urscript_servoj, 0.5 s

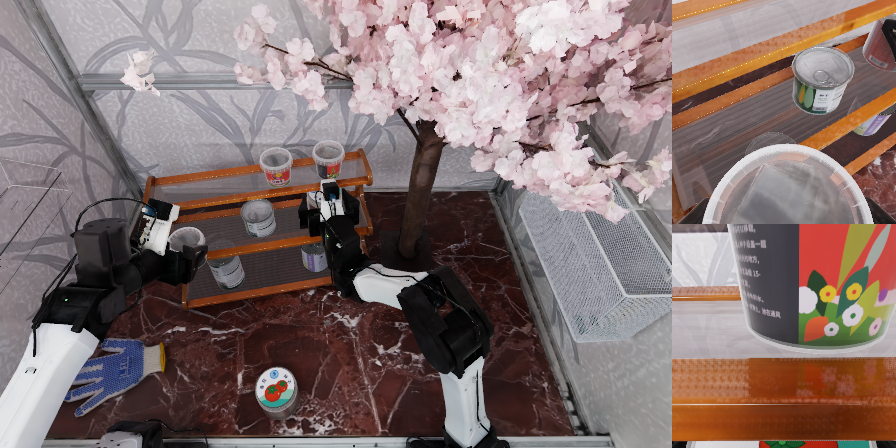R joints 35 115 70 47 23 0, 511 -32 229, 98 19 2, 19 -98 -1, 92. L joints -4 60 60 -32 14 7, 331 237 283, 80 -30 -52, -35 -94 1, 70. Camera -112 -58 887, 63 0 -77, -1 -100 0
servoj([0.6094, 2.0111, 1.2138, 0.8117, 0.4090, 0.0049]) # right
rq_move(4) # right
servoj([-0.0749, 1.0423, 1.0513, -0.5590, 0.2364, 0.1270]) # left
rq_move(64) # left

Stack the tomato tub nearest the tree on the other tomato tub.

servoj([0.6020, 2.0129, 1.2102, 0.7944, 0.3973, 0.0040]) # right
rq_move(42) # right
servoj([0.1812, 1.0135, 0.8760, -0.5627, 0.7488, 0.5203]) # left
rq_move(80) # left
